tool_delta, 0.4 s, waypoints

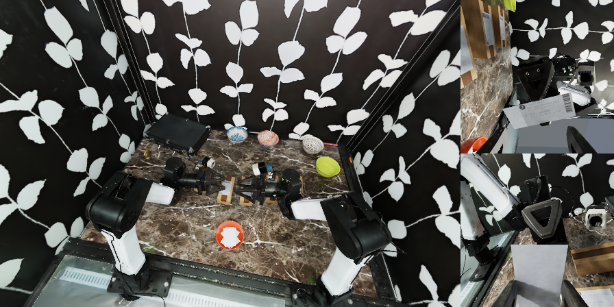R 52 626 358, -100 1 7, 7 33 94, 40. L -12 632 379, 100 1 -8, 1 -100 4, 60. Camera 797, 2 77 64, 100 -3 0

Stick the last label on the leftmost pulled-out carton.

R500500500501500604487 L521505525500500502499
